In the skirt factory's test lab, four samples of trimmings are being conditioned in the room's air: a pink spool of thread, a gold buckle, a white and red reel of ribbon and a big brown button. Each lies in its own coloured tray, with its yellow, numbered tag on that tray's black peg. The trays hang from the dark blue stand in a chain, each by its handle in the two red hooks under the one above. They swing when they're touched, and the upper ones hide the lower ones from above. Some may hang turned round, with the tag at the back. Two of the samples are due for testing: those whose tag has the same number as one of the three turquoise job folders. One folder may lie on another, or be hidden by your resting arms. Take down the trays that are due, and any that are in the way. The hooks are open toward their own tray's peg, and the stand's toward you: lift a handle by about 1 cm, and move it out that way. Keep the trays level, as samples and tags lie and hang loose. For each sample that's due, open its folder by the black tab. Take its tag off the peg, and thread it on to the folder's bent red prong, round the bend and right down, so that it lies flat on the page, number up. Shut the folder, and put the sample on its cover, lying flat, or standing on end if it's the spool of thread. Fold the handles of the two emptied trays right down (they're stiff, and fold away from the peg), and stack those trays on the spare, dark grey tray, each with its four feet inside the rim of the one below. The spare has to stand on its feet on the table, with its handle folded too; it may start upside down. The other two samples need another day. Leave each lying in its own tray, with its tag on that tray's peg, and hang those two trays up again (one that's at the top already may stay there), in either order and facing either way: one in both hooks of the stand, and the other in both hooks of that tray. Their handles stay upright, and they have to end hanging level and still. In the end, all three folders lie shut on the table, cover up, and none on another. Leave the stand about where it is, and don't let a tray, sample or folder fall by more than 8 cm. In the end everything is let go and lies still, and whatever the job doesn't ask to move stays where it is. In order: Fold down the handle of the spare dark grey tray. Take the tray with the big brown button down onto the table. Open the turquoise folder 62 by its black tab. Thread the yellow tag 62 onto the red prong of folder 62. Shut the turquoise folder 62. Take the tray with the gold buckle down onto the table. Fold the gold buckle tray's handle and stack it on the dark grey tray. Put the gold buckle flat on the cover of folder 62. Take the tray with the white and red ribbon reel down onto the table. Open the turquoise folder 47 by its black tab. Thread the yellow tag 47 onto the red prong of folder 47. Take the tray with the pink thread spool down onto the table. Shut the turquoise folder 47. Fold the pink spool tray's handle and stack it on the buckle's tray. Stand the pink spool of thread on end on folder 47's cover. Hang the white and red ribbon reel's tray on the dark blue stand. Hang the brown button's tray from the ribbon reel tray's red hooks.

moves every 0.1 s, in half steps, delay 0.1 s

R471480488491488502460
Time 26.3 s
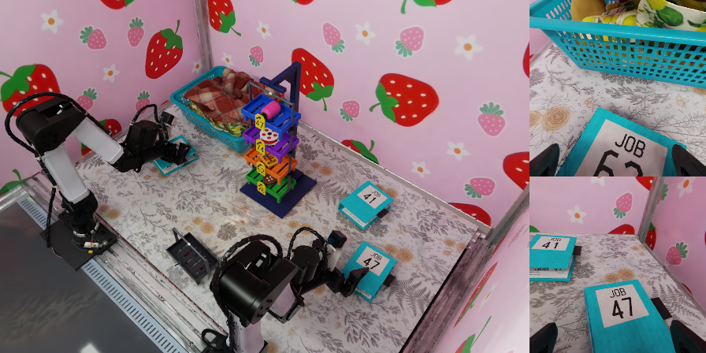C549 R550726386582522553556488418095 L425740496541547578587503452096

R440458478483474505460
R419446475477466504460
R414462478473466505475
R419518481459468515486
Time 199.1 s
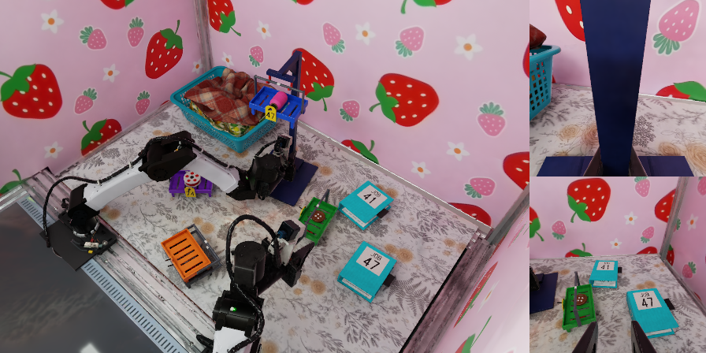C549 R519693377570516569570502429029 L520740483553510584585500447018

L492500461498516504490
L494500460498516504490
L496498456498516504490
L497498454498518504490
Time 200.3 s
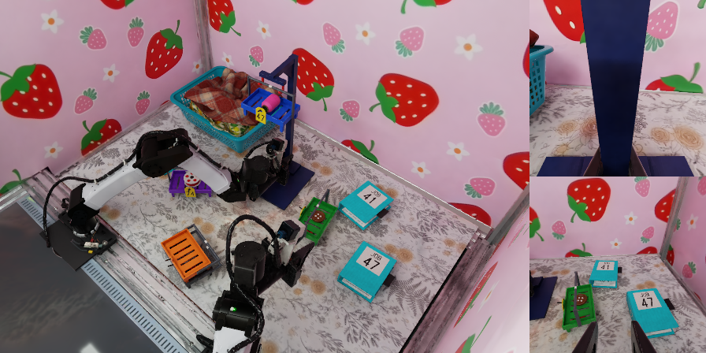C549 R519693377570516569570502429029 L517740479560510579579500439018

L506498452498514504490
L506498452498514504490
L507498454498512504490
L507498454497512505490
L507498454497512505490
L509498447497514505490
L512498441497516505490
L514496434498518504490
L517496429498520504490
L519496422497522505490
L522496416497524505490
L522496411497526505490
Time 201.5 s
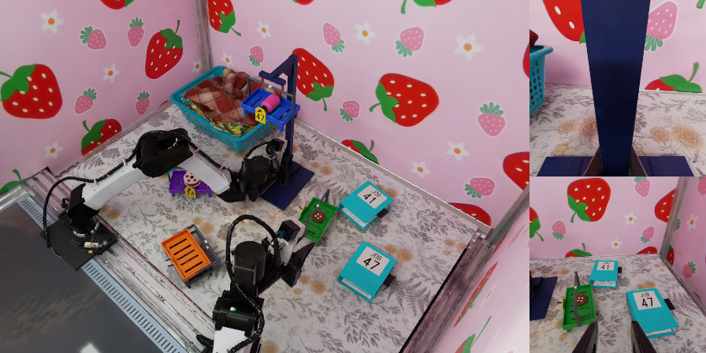C549 R519693377570516569570502429029 L517740479561510579579500439018

L526496405498528504490
L529496400498530504490
L532496397498532504490
L535496392497532505490
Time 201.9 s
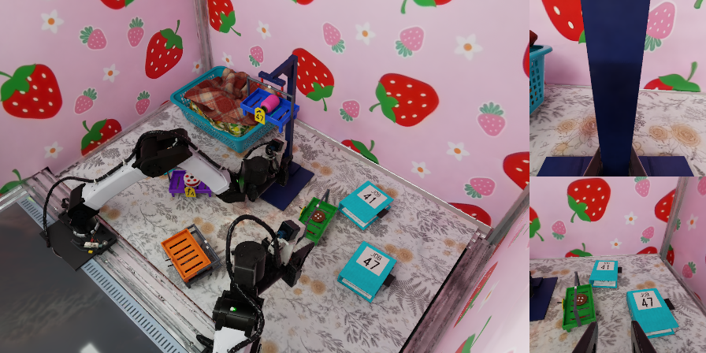C549 R519693377570516569570502429029 L517740479561510578579500438018

L537496385497534505490
L535496386497534505490
L537496387497534505490
L537496387497534505490
L536496390497534505490
L533496401497530505490
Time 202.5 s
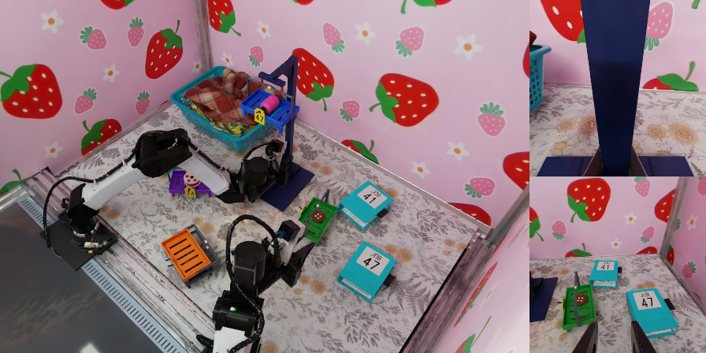C549 R519693377570516569570502429029 L517740478562510578578500438018

L528496411497526505490
L528496411497526505490
L526496418497524505490
L523496423497522505490
L521496430497520505490
L520498435497518505490
L516496440497516505490
L515498444497516505490
L513498448497514505490
L515498447497514505490
L515498447497514505490
L515498447497514505490
L515498447497514505490
L515498447497514505490
L515498447497514505490
L515498447497514505490
L515498447497514505490
L518496439497518505490
L523496429497520505490
L525496419497522505490
L528496411497526505490
L531496403497528505490
L535496394497530505490
L538496386497534505490
L541496378497536505490
L545494370498538504490
L548494361498542504490
L547494363497540505490
L548494361497542505490
L551494361497544505490
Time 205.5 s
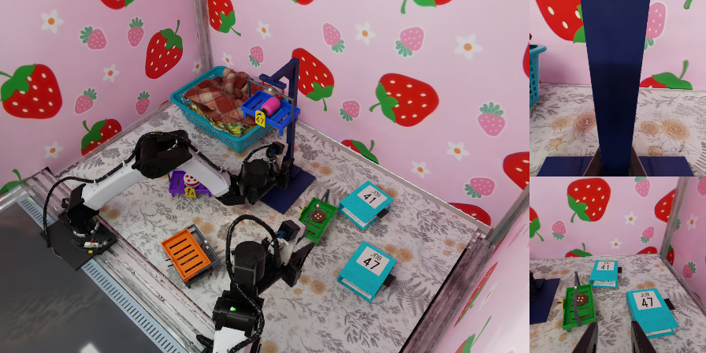C549 R519693377570516569570502429029 L518740475563510577577500437018

L548494370497542505490
L544494378497540505490
L543494382498540504490
L541494383498538504490
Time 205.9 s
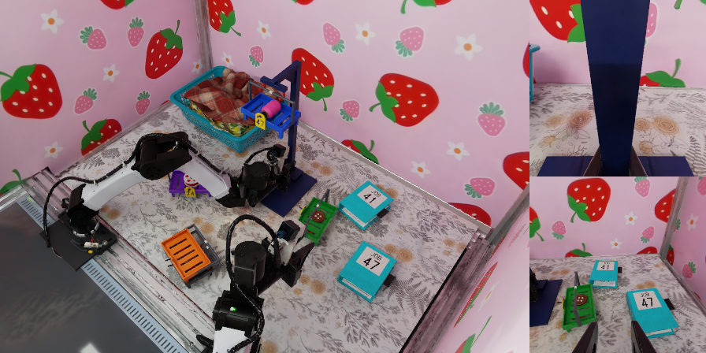C549 R519693377570516569570502429029 L519740472564510576576500435018

L534494403498534504490
L526494421497528505490
L528494419497528505490
L521496433498524504490
L518496444498520504490
L514496453497518505490
L514496453497518505490
L512496460497516505490
L509496465497514505490
L508496469497512505490
L506496476497510505490
L503496482497508505490
L501498486497506505490
L501498486497506505490
L501498486497506505490
L501498486497508505490
L501498486497506505490
L501498486497506505490
L502498487498506504490
L502498487498506504490
L502498487500506503490
L502498487500506503490
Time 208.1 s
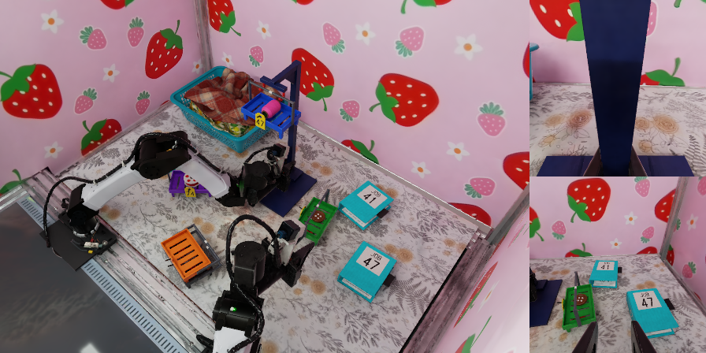C549 R519693377570516569570502429029 L518740472565511575576500435018

L501498489
L502498490
L502498490
L502498490
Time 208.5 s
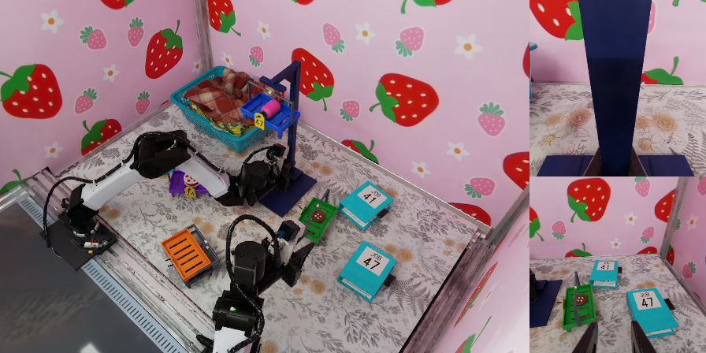C549 R519693377570516569570502429029 L518740472566512575575500434018

L502496490
R526516499498496513524 L502498496501500501528
R551532497496492525524 L501500501500498500528
R554536500495488528513 L500500503501498499523
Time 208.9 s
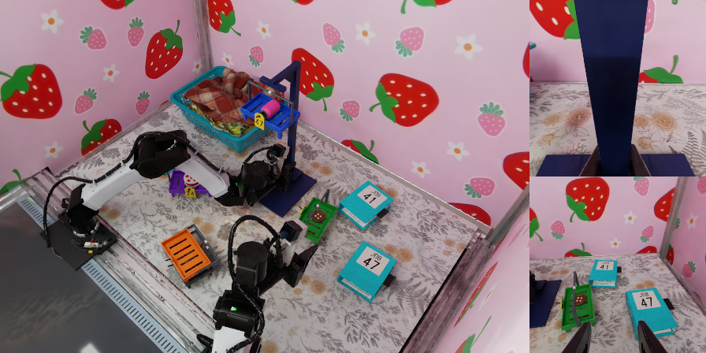C549 R522694376572518568568503427047 L518741472566514574574501433033

R539538517495474531500 L499486508503494492500
R529532530501464531500 L499480511504492489500
R542528527504466531500 L498478513502492487500
R527508527506470519500 L498478513502492487500
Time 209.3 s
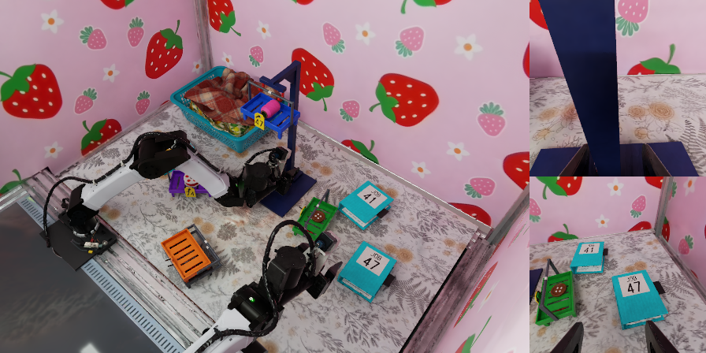C549 R537706372566538565565513425053 L518743470567517572573504432045

R528498531509470513500 L498476513504492486500
R536494529511470512500 L499476511504492486500
R561498521511476512500 L499478511502494487500
R547500520508480509500 L501484510502494490500
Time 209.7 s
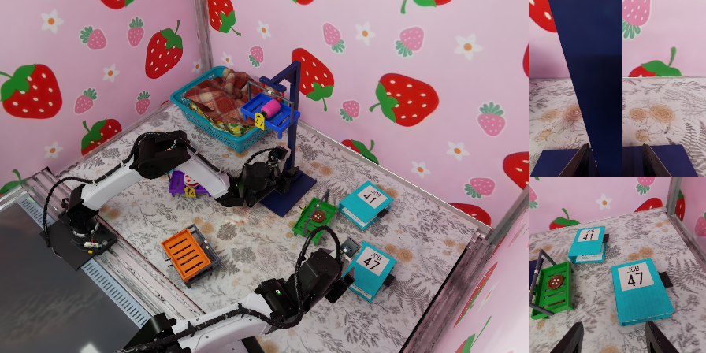C549 R543710373557545569568521430053 L518742471567515573574502432045

R541502522507476507500 L492486497502496493500
R550494520508476506500 L483488483
R571504514505478512500 L475492472
R550506512505482509500 L478494472
